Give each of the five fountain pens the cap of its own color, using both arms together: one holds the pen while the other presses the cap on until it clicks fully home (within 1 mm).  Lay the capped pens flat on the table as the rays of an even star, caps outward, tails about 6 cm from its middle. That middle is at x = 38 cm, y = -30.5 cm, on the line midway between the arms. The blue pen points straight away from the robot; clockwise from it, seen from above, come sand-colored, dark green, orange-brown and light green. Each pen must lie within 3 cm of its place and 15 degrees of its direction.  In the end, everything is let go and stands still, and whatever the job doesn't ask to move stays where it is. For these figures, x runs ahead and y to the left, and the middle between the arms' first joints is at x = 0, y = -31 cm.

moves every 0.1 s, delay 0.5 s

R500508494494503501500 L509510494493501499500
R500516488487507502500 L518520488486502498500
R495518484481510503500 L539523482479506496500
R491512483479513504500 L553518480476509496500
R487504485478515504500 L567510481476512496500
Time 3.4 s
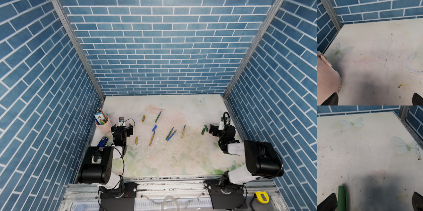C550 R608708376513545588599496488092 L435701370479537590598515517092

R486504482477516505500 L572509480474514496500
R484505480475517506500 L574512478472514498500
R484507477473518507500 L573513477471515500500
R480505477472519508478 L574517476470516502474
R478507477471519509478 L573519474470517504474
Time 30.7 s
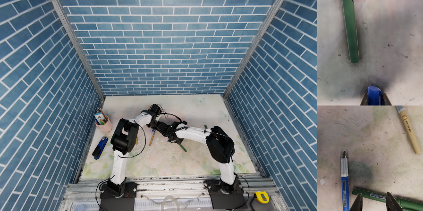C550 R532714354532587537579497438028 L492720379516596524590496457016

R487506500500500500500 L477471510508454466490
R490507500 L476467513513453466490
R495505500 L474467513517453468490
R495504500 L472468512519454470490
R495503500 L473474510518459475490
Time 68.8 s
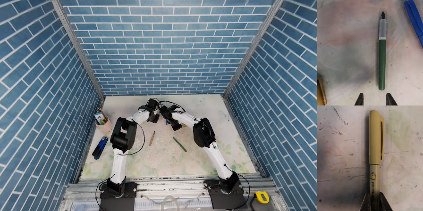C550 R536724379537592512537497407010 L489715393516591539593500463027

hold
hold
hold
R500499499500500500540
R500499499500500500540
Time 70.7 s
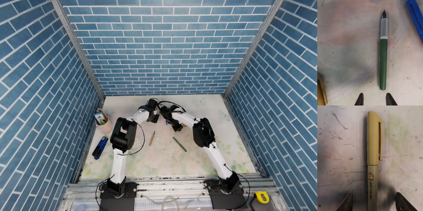C550 R537724379539591511537496407051 L489715393515591539593500463027

R537478515505455505500 L510498505
R535483513504454504500 L511499504
R534485511504453504496 L512500503
R532486511504452505500 L512500503
R532487511504452505492 L511500503
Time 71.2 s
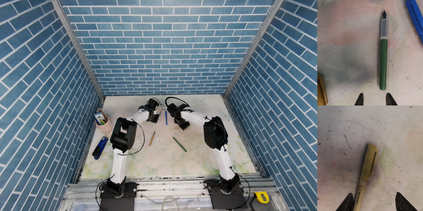C550 R551714379532592521564495424051 L489715394515591539593500463027

R532489511504452505494 L510500503
R532491511504453504491 L510500503
R533493509505454504494 L510500503
R529496511506461503494 L509500503
R525498512507468503500 L508501502
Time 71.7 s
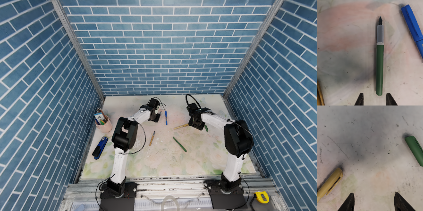C550 R574713376518595526592493461045 L491715395515591539593501462027

R513501512507478503500 L507501501
R504506510507486503500 L506501501
R496504509506491503500 L506500501
R493501510506494504500 L505500501
R492497513506495504500 L506500501
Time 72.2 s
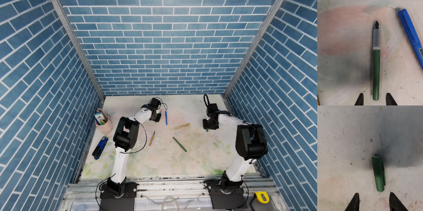C550 R594716375505597525600494500034 L493715396515591539593501462027

R493497513506496504500 L505500501
R493497512506496503500 L503499501
R493497512506496503500
R494498510505497503500
R496499506503498502500
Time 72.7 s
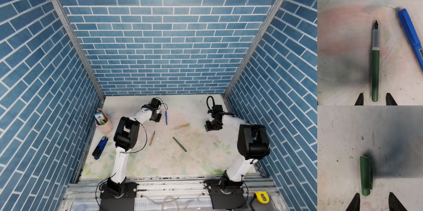C550 R596718375503597526599495509034 L494716396515591539593501463027

R497500502
hold
hold
hold
hold
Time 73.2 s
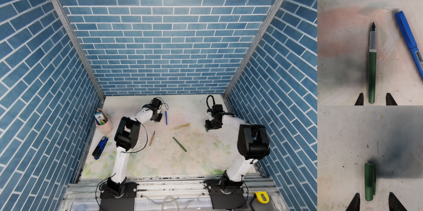C550 R594717377499595530599497512034 L495716396515591539593500463027

hold
R499504505500502500500 L500505503501502500500
R498509511501503500500 L501509507501504499500
R498515514 L502515509501503499500
R499516517 L505519511501503499500
R499510516502501499500 L504515511
R499505514 L503510510
R499498513503501499500 L502503508
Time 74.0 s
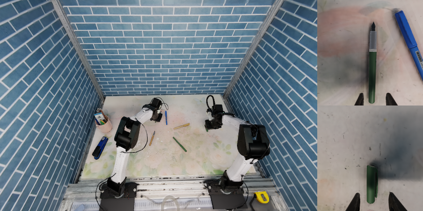C550 R594719378498595530599498512034 L495716396515591539593500463027

R499498509 L502499506
R500498508 L501500505
R500498507 L500500504
R500498506 L500499504
R500498506 L500500504
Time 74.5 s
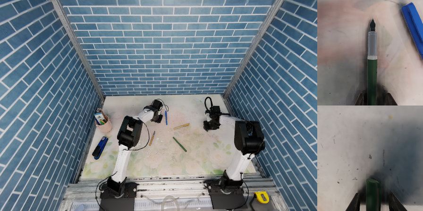C550 R594725380498596529599498512034 L496723398515591538593501462027

R500498505 L500500503
R500498504
R501498502
R501498501
hold
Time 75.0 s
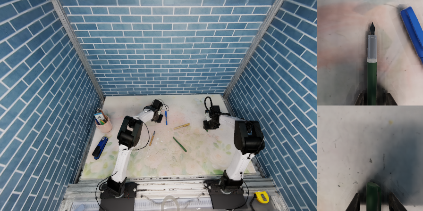C550 R593725381498595530599498512034 L496723399516591539592501461027

hold
R500499500500500500466 L500501499499500501472
R500499500500500500466 L500501499499500501472
R500499500500500500484 L500500499499500501490
R500499500500500500484 L499500498499500501490
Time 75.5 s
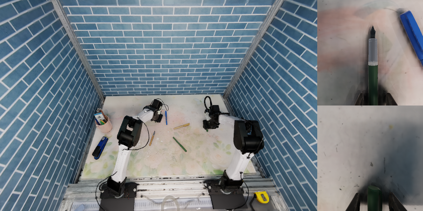C550 R593725382499595530599498511034 L496723400517590540592500461027

R500499500500500500484 L499500498499500501490
R499494496498501501490 L499497496
R498490492497502503490 L498493495498500501490
R489478493497506509490 L500486493497501499490
R480468496499510515490 L502479491496502498490
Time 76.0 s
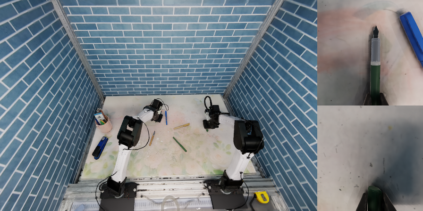C550 R593725382499595530599498511016 L496723400517590540592500461010

R461456505504517528490 L507470485496505491490
R444448512509523539490 L510460480495507485490
R433449515513526546490 L511453467492511477490
R430452517516527549490 L511448455490513471490
R433460512517526548490 L509453444485515467490
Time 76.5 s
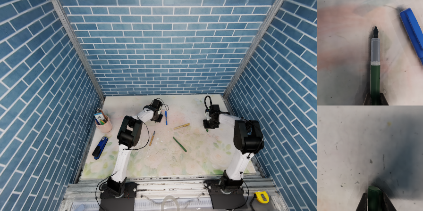C550 R592722381497596527600502506016 L496722398516592536592499460010

R438462511519525546490 L510460437482517466490
R445462512521523542490 L510467433479518466490
R451459513524522539490 L508470430477518466490
R457457513526522536490 L507470430477517467490
R461455512527522534490 L506468432477515467490
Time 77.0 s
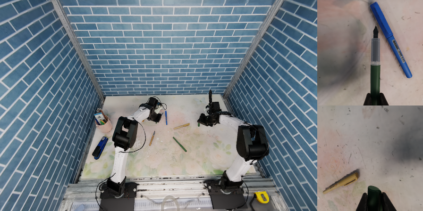C550 R570709384466583544586547479016 L497712388541588523584473453010

R466454511528523532490 L505469439479513471490
R469455510528524532490 L505470446481512474490
R470466505526524529490 L504475457484509479490
R472476500523523527490 L503482464486507483490
R474482496520520522490 L502490474488504488490
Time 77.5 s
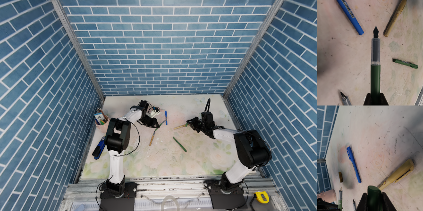C550 R549706381450557565552580470016 L498707367572569491559433454010

R477485494517517518490 L501495481490502492490
R482488492512511511490 L501495487493501494490
R484491490508506507490 L500494490494500495490
R493488496506504505490 L500494491495500496490
R500489500505503503490 L500495492495499496490
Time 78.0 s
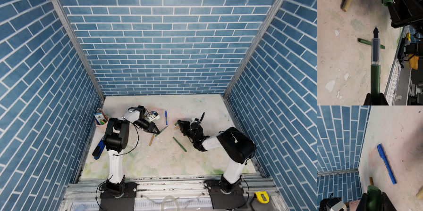C550 R533702379453530583525595480016 L499702356582551475539417459010

R503492501504502502490 L501495493495499496490
R503493501503502502490 L501496493495499497490
R503494501503502501490 L500497494496499498490
R502494501503501501490 L500499496
R502495500 L499499498
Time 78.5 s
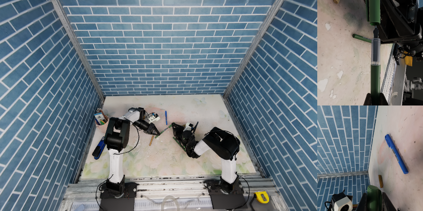C550 R524703375457519588514598486016 L499702353583547471535415461010

R501497500
hold
R501502499
R501503499
R501504499
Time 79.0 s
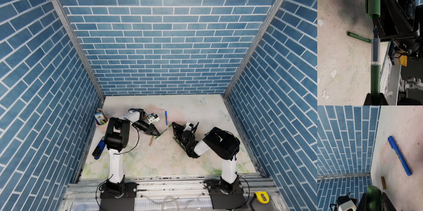C550 R524701375458516589512599488016 L500701351585543470532412465010

R501503499
R501503499
R501502499
hold
hold
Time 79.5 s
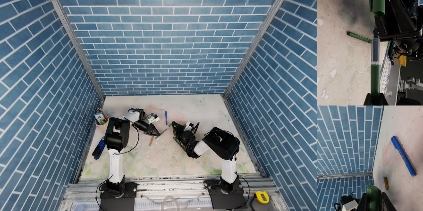C550 R524700376458515590512599489016 L499701351585543470532412466010

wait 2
R501501499
R502501498
R501501498
hold
R499497500
R500497500
R500497500
